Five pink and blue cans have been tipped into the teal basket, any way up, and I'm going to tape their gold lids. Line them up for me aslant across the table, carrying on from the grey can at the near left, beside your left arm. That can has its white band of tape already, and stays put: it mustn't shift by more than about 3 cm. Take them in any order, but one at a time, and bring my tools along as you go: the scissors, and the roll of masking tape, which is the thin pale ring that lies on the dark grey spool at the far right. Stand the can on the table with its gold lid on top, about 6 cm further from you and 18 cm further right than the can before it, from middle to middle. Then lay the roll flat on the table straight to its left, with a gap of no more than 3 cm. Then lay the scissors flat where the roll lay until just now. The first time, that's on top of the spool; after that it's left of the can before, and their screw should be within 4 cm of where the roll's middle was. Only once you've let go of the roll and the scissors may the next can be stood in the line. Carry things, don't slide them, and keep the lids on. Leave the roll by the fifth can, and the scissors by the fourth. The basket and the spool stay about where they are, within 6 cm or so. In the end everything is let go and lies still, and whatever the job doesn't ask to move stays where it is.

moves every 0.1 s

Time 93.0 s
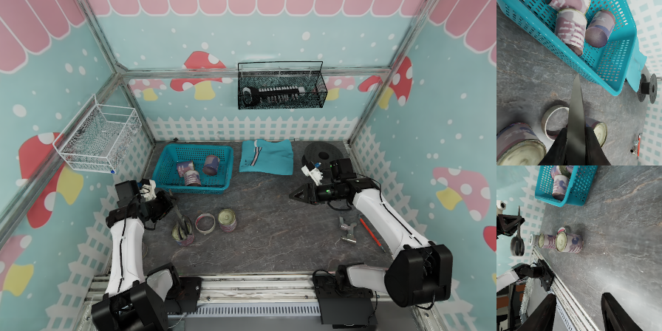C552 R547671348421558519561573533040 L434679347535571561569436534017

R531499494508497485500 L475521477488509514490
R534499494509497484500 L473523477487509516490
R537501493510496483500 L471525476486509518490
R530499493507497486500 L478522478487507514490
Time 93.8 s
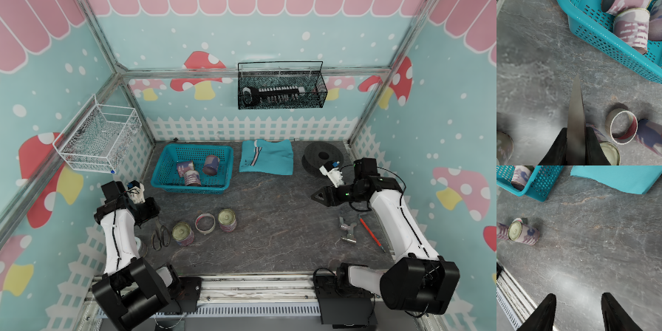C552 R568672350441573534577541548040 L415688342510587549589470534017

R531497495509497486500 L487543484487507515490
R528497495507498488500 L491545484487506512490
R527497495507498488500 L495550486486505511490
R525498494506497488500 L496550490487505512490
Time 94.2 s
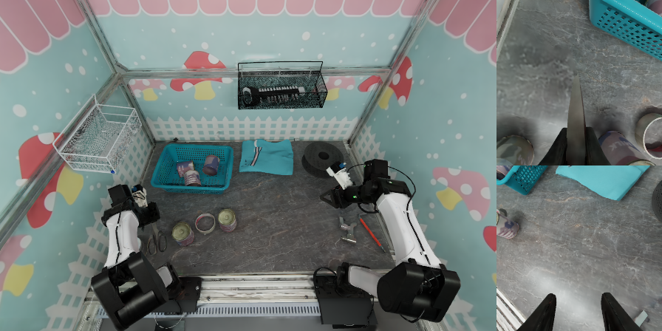C552 R577671350450576542581524553040 L411698341498591542593486533017

R525498494506497488500 L498552491488504512490
R519499494504498491500 L499544490489503509490
R516499494503498493500 L498537490491502506490
R514500494502498494500 L498532491493501503490
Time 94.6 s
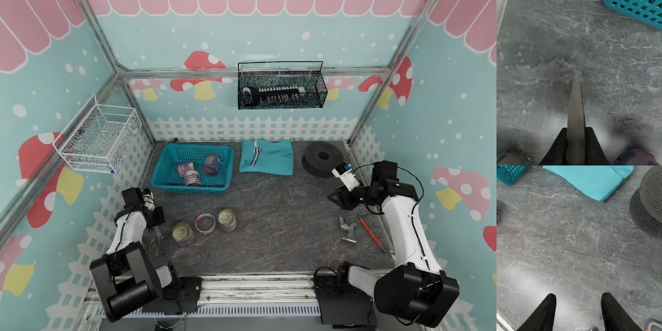C552 R584671351458578547582510556040 L409708342490592538595498531017

R514501495502499495500 L501533488493501500490
R511501495501499496500 L505532486493501499490
R508501495501499498500 L506528485493501498490
R506502494500499499500 L506525485493502498490
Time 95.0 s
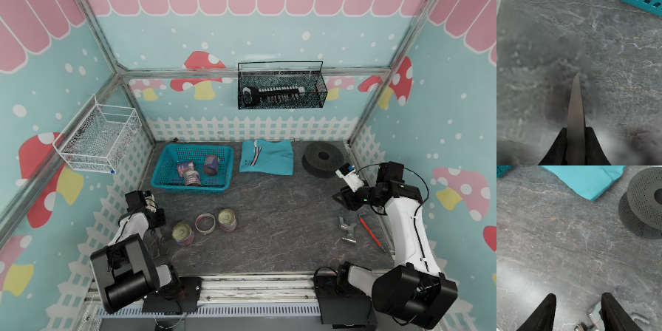C552 R588671351462578550582502557041 L408713343488592538595499532017

R505502494499500499500 L507524485492502498490
R504502494499500499500 L508525484492502498490
R504502494 L508525483491502497490
R505503494498501500500 L509525482491502497490
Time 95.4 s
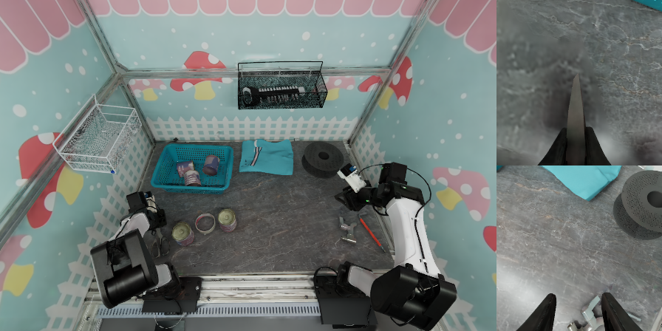C552 R590670351465578552581498558041 L407716344487591539595500532017

R502503494 L509521482491502497490
R500503494497501502500 L510519481491502497490
R498503494497501502500 L510517481491502497490
R498503494497501503500 L511517480491502496490
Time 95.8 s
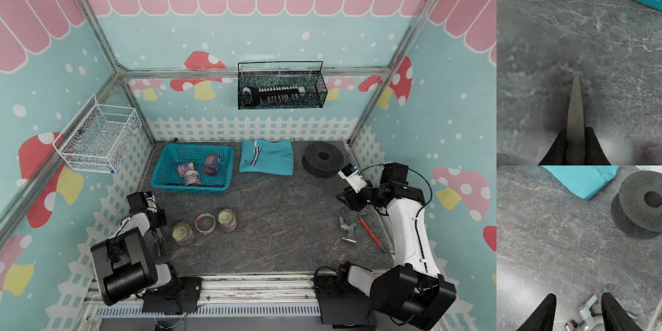C552 R591670351466578553581496558041 L407717344486591539595501532017

R498503494497501503500 L511518479491502496490
R498503494497501503500 L511518479491502496490
R497503494497501503500 L510516481491502496490
R496502494497500503500 L507510487493502497490
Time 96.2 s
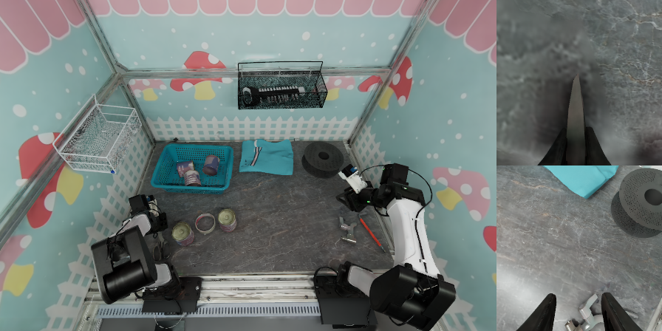C552 R591671351466578552582497558041 L409720341489593534595500531017

R497501495497500503500 L504504492496501498490
R497500497 L503501496
R498499499 L503501496
R498499501 L503501496
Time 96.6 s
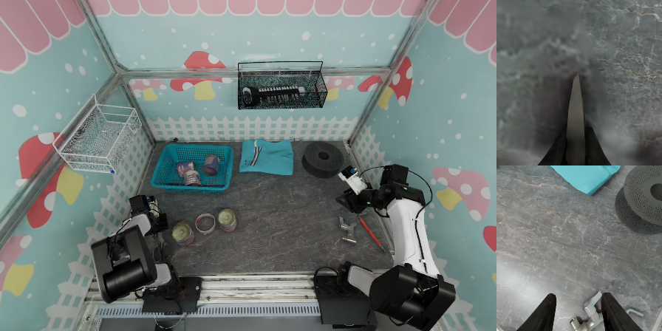C552 R591672349464579550582500558041 L409721340489594533595500530017

R499498502 L502501497
R500498502 L502501497
R500499502 L502501497
R501499502 L502501497
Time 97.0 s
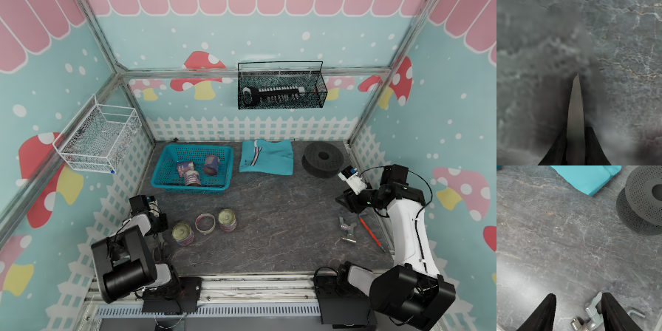C552 R590672349464579550582501558041 L409721340489594533595500530017

R501499502 L502501498
R501498502 L501501498
R501498502
R501498502
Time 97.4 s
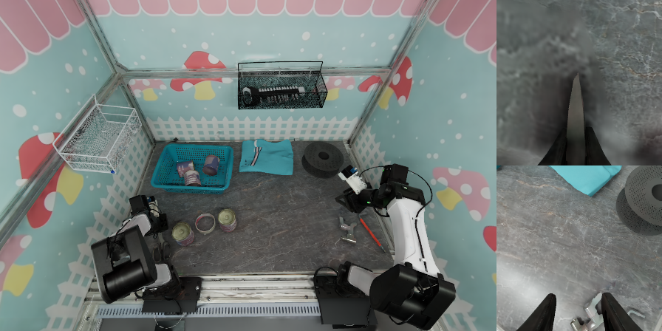C552 R590671349464579550582501558041 L409721340490594533595500530017

hold
hold
hold
L501501499500500500522
L501501499500500500522
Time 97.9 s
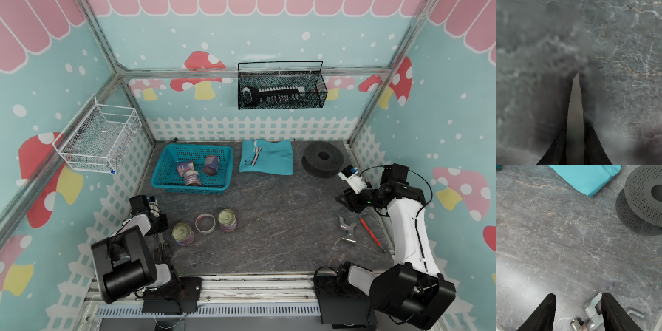C552 R591671350464579550582501558041 L410721340491594533595499530028

L500501499500500500519
L497501500
L497501500
L497501500
L497501500
L497501500
L499492496
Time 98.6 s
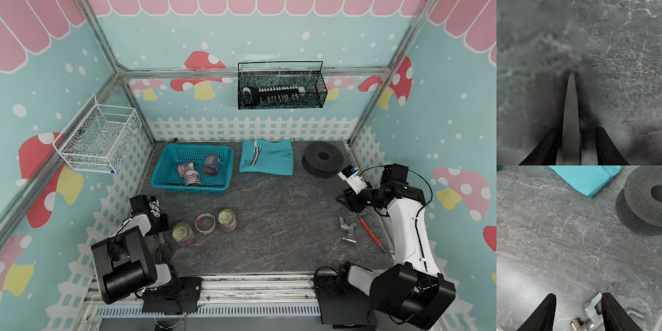C552 R591671350464578550582501558041 L411720340492594533596498529037

L500483493
L505467491498500500500
L508453495500500499500
L515439507500500498500
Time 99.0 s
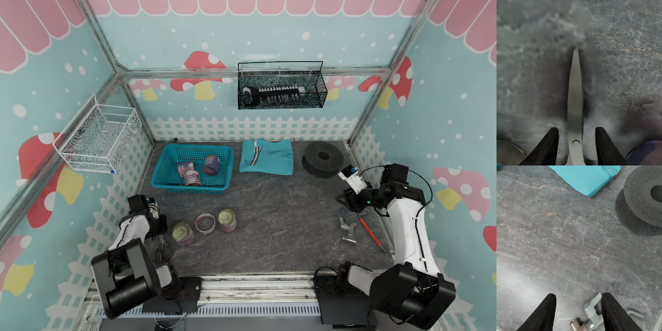C552 R591671350464578550582500558041 L412713334491596527595500530037

L521432515500500498500
L527431520498500495500
L527433520496498494500
L525437525495497493500
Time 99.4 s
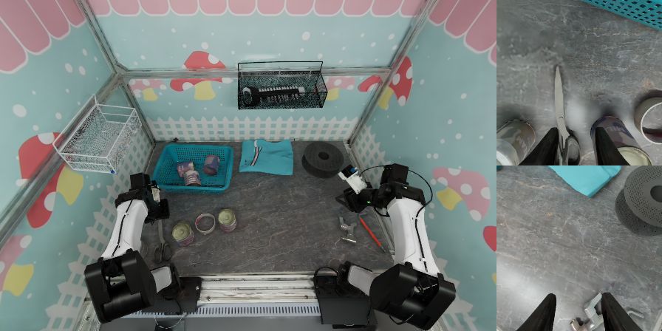C552 R591671350464578550582500558041 L419693342494597525596499527037

L526442530494497492500
L522457534495497492500
L519469537496497492500
L517479536497497492500
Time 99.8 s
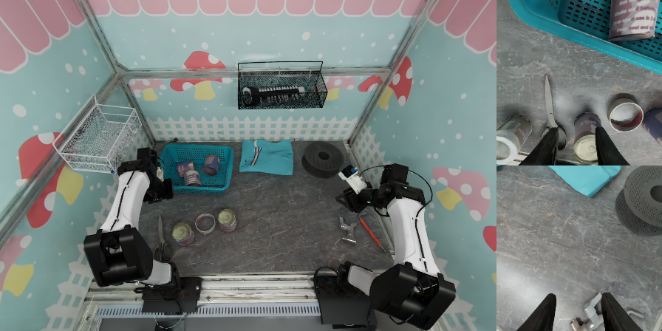C552 R591671350464578550582500558041 L424682353499599516596497528037

L515487541498498492500
L514492545500498492500
L513497548501499492500
L513500549501499492500
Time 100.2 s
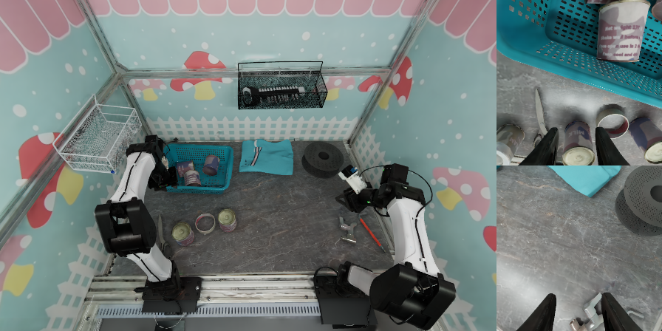C552 R591671350464578550582500558041 L426683365503599510595494529037

L514501550502500492500
L514501550502500492500
L514504549502500492500
L514506546502500492500
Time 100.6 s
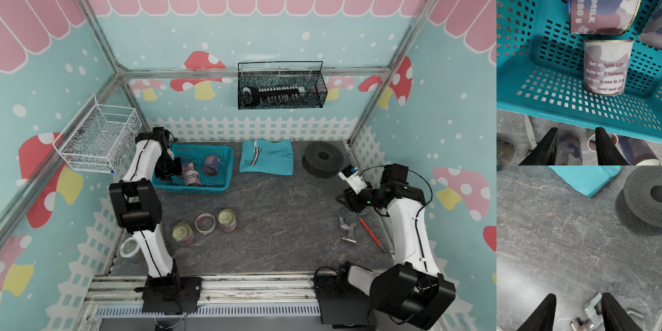C552 R591671350464578550582500558041 L428688379508600506595491529037

L514507541502500493500
L513503532502500493500
L512500528502500494500
L512498525503499494500
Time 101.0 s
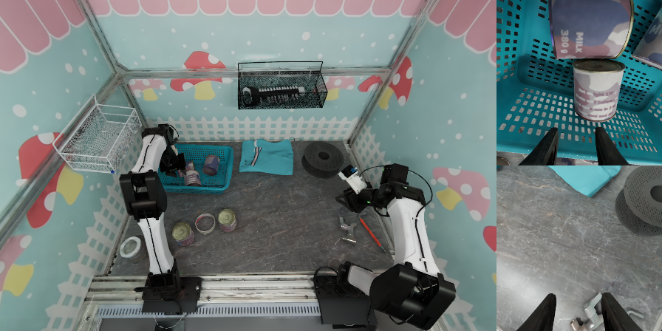C552 R591671350464578550582500558041 L429692388511599503595489529037

L511498523503499495500
L512498520503499495500
L511498518503500495500
L510497518504500495500
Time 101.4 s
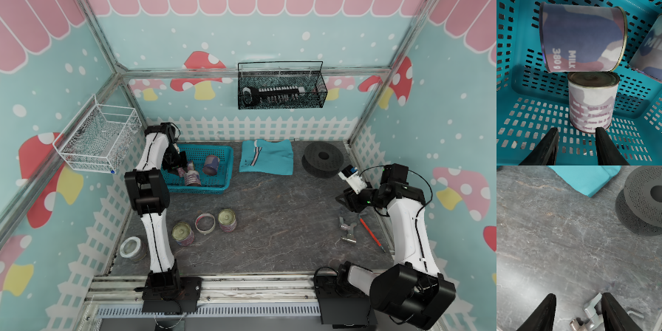C552 R591671350464578550582500558041 L429694392512599502595488530037

L510496517504500495500
L510496517504500496500
L510496517503500496500
L510496515503500496500
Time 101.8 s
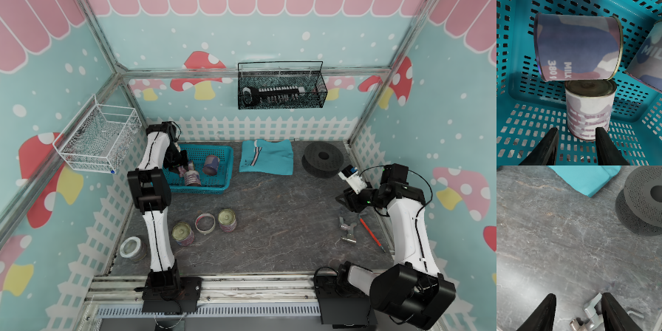C552 R591671350464578550582500558041 L430695394513599502595487530037

L509495512504500496500
L509494508503500496500
L509493508504499496500
L509493508504499496500
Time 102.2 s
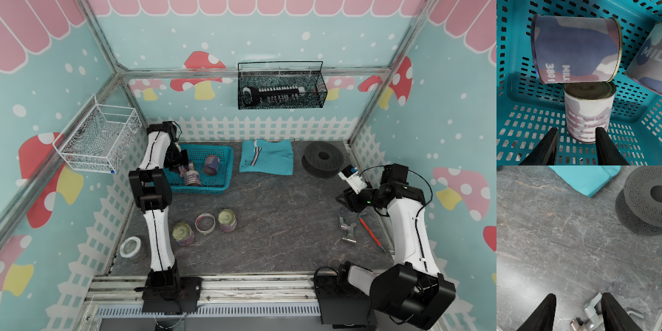C552 R591671350464578550582500558041 L430696395514599501595487530037

L509493509505500496500
L507493509505500497500
L505493508504500498500
L502494507504500499500
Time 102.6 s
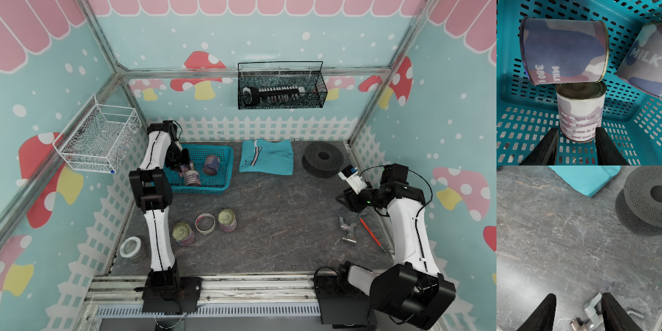C552 R591671350464578550582500558041 L432694396517599504594483529037

L500496504
L500501501
hold
L499501498
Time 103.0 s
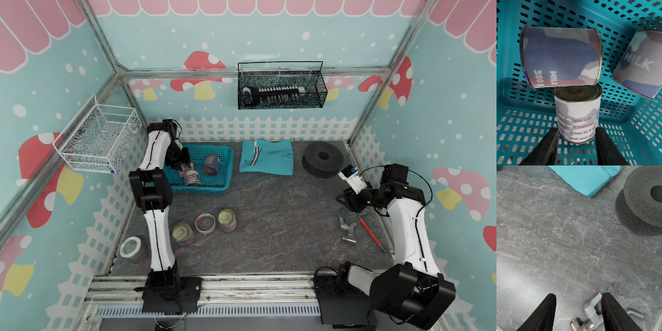C552 R591671350464578550582500558041 L432694397517598506594482529038

L499501497
L499500497
L499499498
L499498499
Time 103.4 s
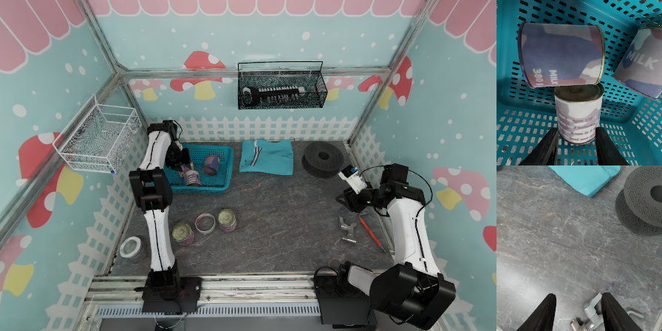C552 R591671350464578550582500558041 L432695397517598504594482529038

L499498500
L499497500
L499497500
L500500500500500501540
L501503501500500501540
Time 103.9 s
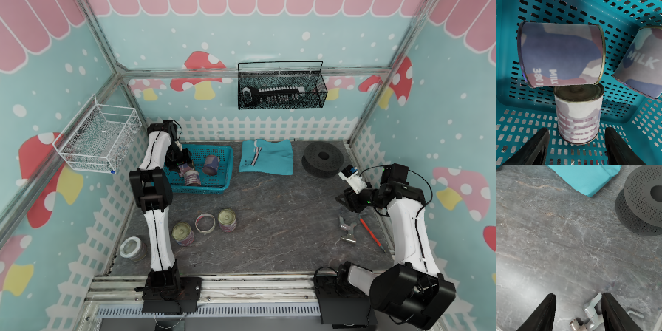C552 R591671350464578550582500558041 L432695397517598504594482529066

L501506501500499501532
L501509501500499501512
L502510501500499501506
L502507502
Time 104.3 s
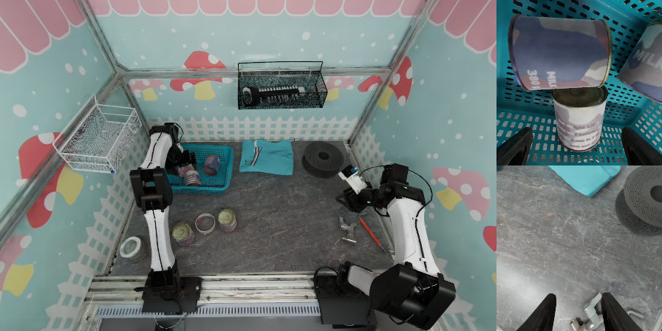C552 R591671350464578550582500558041 L433698396517598503594483530088

L503515504
L504521504
L504520504
L504518506503499501500
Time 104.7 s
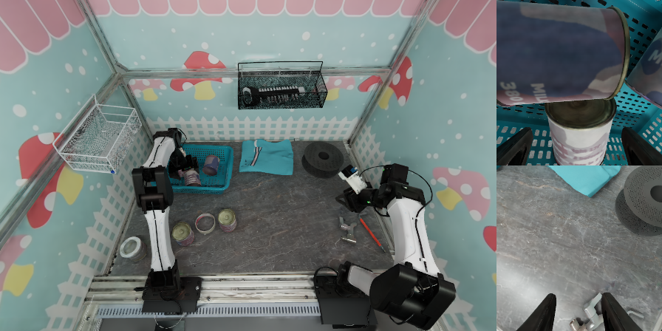C552 R591671350464578550582500558041 L434705395517598501594483530088

L503513508504499501500
L502512508504499501500
L502509507504500501500
L502508506503500501500
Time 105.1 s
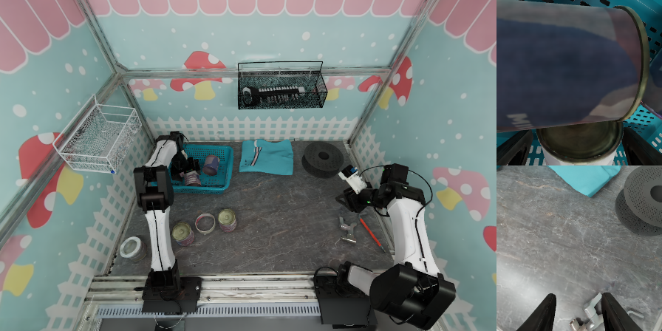C552 R591671350464578550582500558041 L435710396517598503594483530088

L502507505
L502506505
L501508504
L501508503
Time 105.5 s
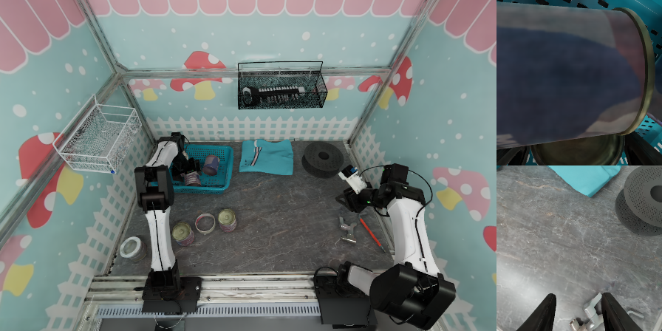C552 R591671350464578550582500558041 L435712397517598504594482530088

L501507501
L501505501
L501504501
L501503501
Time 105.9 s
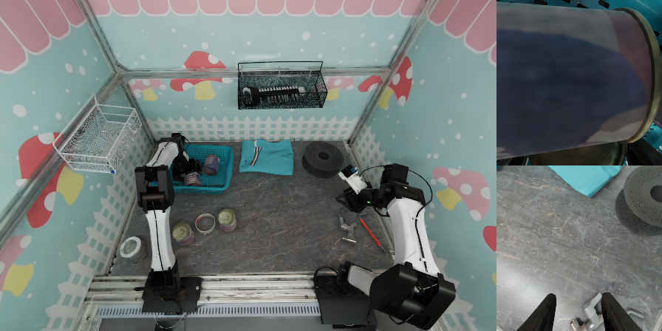C552 R591671350464578550582500558041 L436713397517598505594482530088

L500503500
L500503500
L500503500
L500503500
L500503499
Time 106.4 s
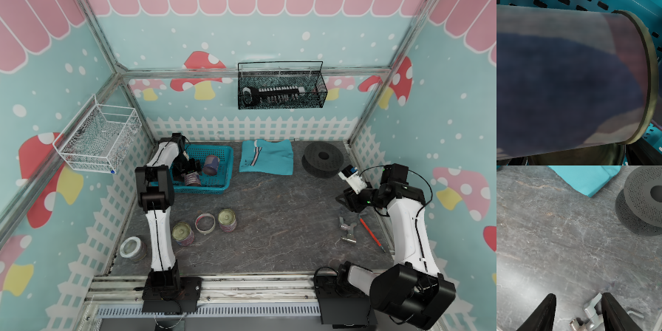C552 R591671350464578550582500558041 L436713398516599505594483530088

L500503499
L500503499
L500502499
L500502500
L500502500
hold
L500502499
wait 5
L500502500500500500460
L500502500499500500460
L500502500499500500460
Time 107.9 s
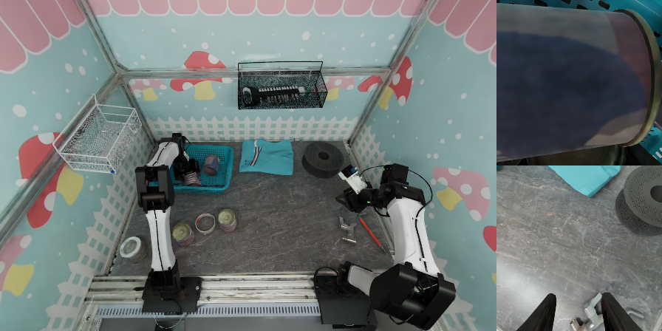C552 R591671350464578550582500558041 L436713398516599505594483530074

L500502500500500500460
L500501501500500500460
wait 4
L500488500
L500475500501500500490
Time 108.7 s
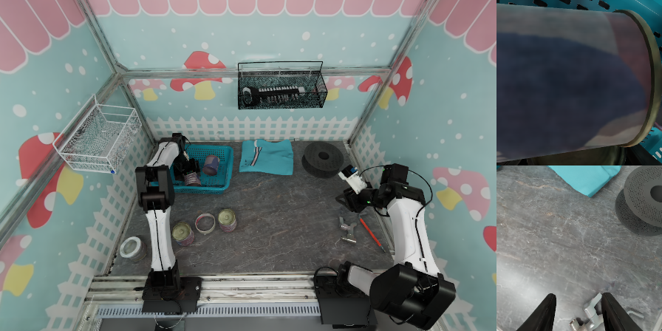C552 R591671350464578550582500558041 L436713398516599505594483530074

L500454501507500502490
L500434501512500503490
L500416501519500505490
L500423501518500504490
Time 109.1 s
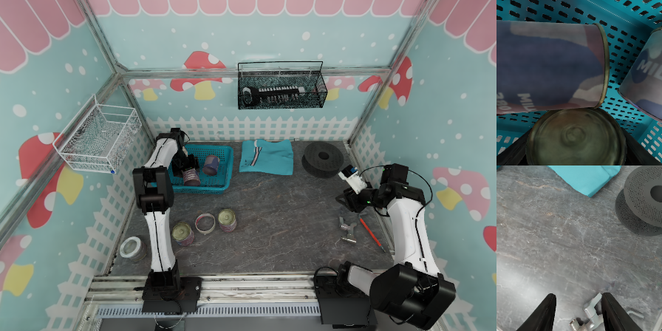C552 R591671350464578550582500558041 L436702398514598511594484529074

L499418501522500505490
L502423497522500506490
L506420495524500507490
L523420492528500507490
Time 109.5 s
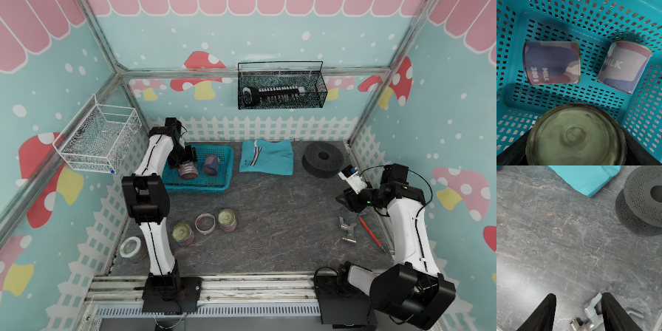C552 R591671350464578550582500558041 L437683397508596527596485525074

L537423488531500507490
L543441485529499506490
L540455489527498505490
L533464494527496504490
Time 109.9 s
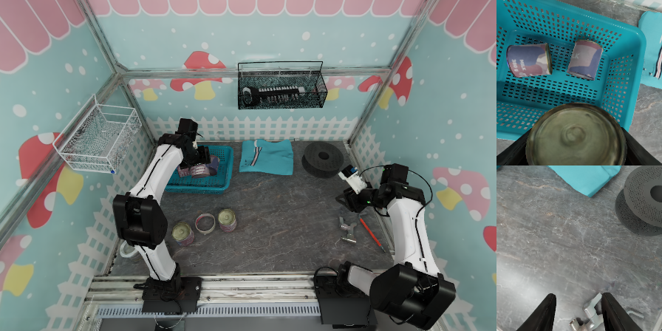C552 R591671350464578550582500558041 L454672389505589545598486517074

L518469501522495503490
L518468501523494502490
L524466500525495502490
L530468493526495502490
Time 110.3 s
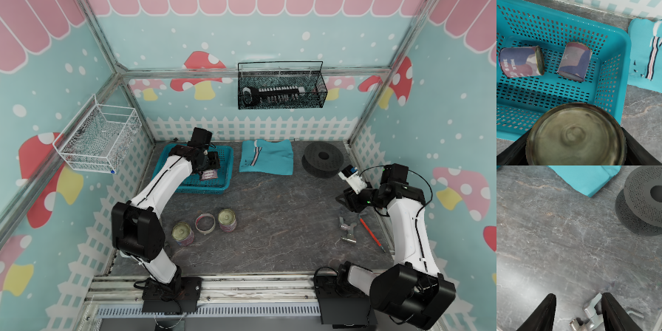C552 R591671350464578550582500558041 L463672385500583555598490516074

L524467496523496501490
L522466499525495500490
L521467499526494500490
L528470493527495501490
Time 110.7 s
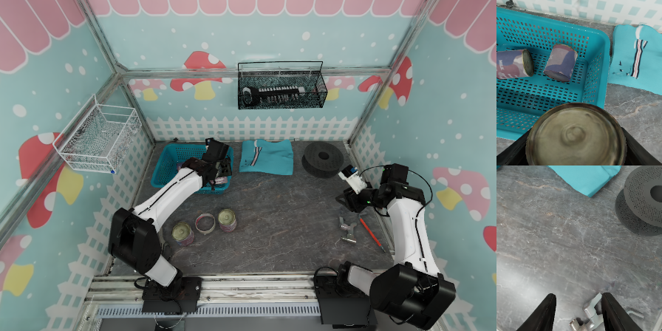C552 R591671350464578550582500558041 L474672381497575566599493513074

L523468496523496499490
L522466498524495498490
L521466498525493497490
L527469492526494498490
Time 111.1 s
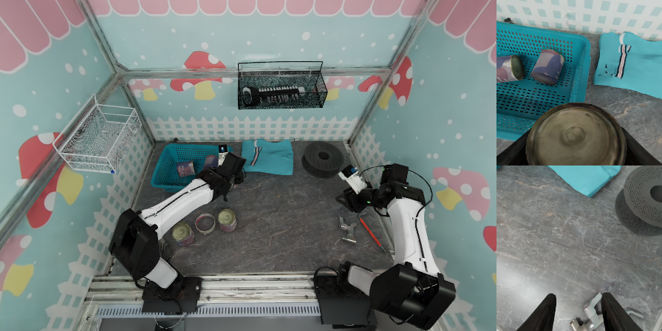C552 R591671350464578550582500558041 L485672377495566575599496511074

L522469494522495497490
L520469496523494497490
L520471496524493497490
L527477491524494498490
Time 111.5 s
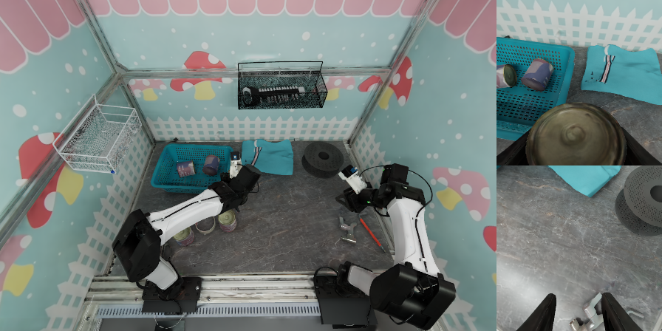C552 R591671350464578550582500558041 L495671373494553584600497509074

L523480493519495498490
L521481495520494497490
L521480495521494497490
L528483490523494498490
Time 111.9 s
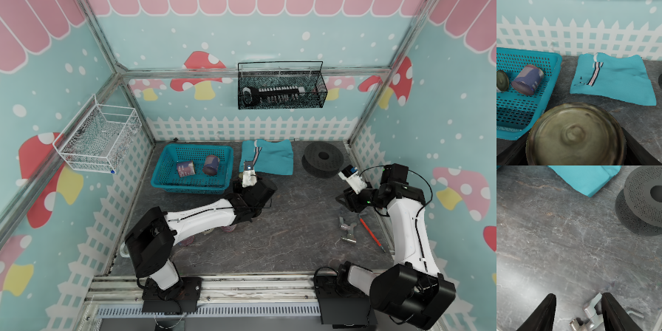C552 R591671350464578550582500558041 L505672369493541591600499508074

L522483491519496497490
L521483492519495497490
L520483492520494497490
L524485491521494498490
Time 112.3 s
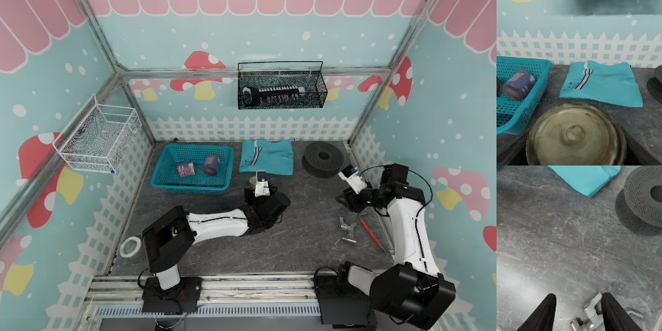C552 R591671350464578550582500558041 L516675365493528596600501507074

L527492488520496499490
L524493488520496498490
L516493492519495497490
L512493494517495496490
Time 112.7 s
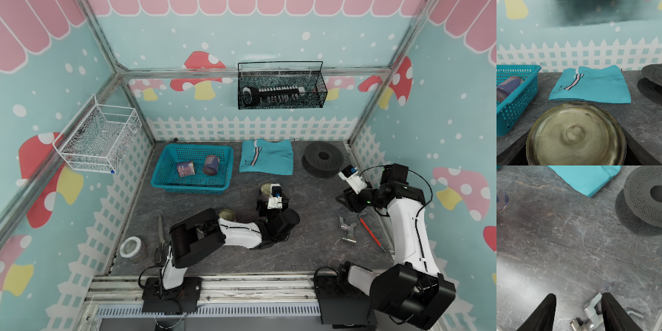C552 R591671350464578550582500558041 L526682361493514599600506506074

L505496496515496494490
L500500498514496493490
L496509499511497493490
L495515499508497493490
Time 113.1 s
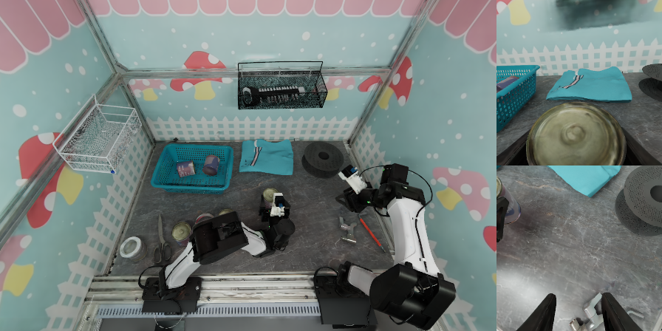C552 R591671350464578550582500558041 L528691360491504600599508509074

L495514499506498492490
L496505499505498492490
L497502500505499492490
L498500500504499492490
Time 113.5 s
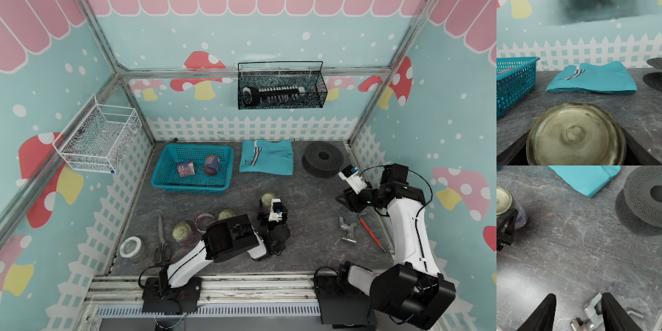C552 R591671350464578550582500558041 L527700360490502599599507510074

L499501500504499493490
L500499500503499493490
L501495501503500493490
L502492501503500493490
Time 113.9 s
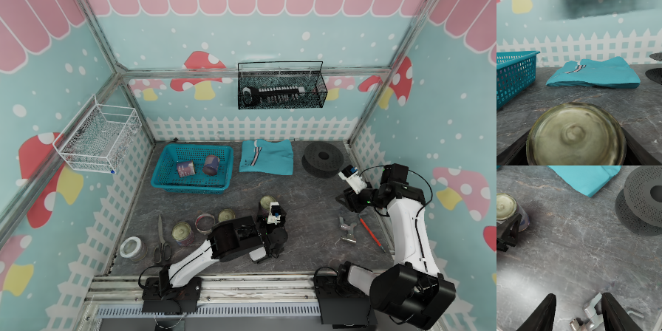C552 R591671350464578550582500558041 L526705360490502599599506510074

L503492501503500493490
L503495501503500494490
L502497501502500496490
L502498501501500497490
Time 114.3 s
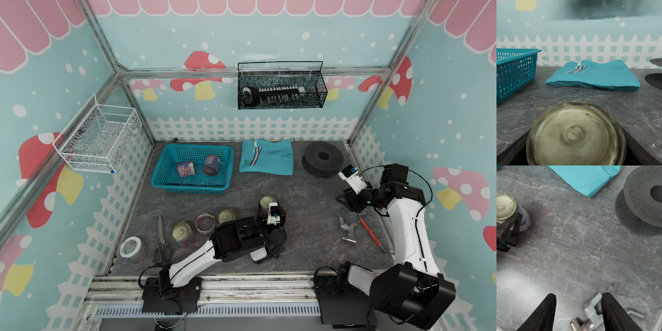C552 R591671350464578550582500558041 L526705360488500599599501512074

L502498501
L502497501
L502497501
L501497501
L501497501
L501497501
L501497501
L501497501
L501498500
L502498500
L502498500
L501498500
L501498500
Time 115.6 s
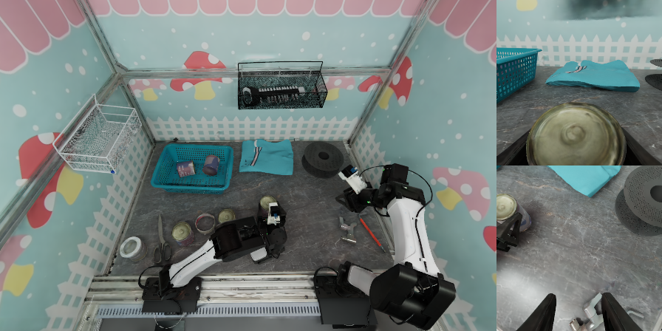C552 R591671350464578550582500558041 L526705360488500599599500512074

L501498500501501500520
L501498500501501500520
L501498500501501500519
L499498500
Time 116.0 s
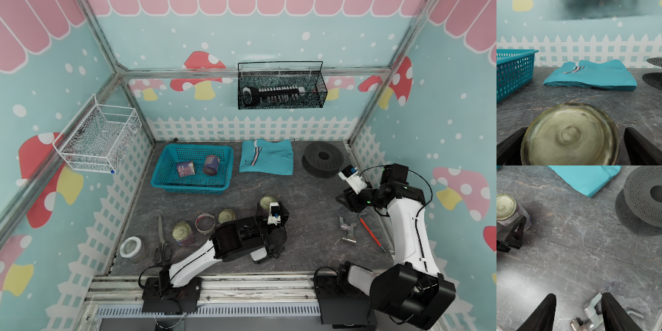C552 R591671350464578550582500558041 L527705360490500600600502510093

L498498500
L498498500
L498499500
L498500500
